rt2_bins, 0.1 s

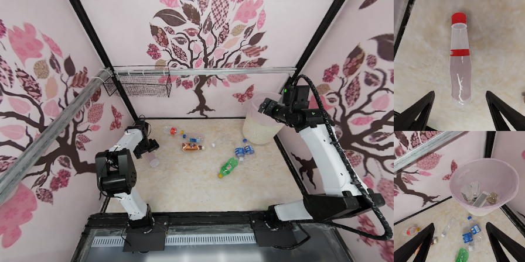R 418 -307 385, 82 -12 -56, -33 -90 -28, 88. L 362 361 92, 9 11 -99, 58 -81 -3, 89. Camera -55 59 799, 64 -1 -77, -2 -100 0

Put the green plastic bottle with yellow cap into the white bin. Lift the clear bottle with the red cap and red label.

0 119 140 112 135 143 123 0 128 128 128 128 128 128 0
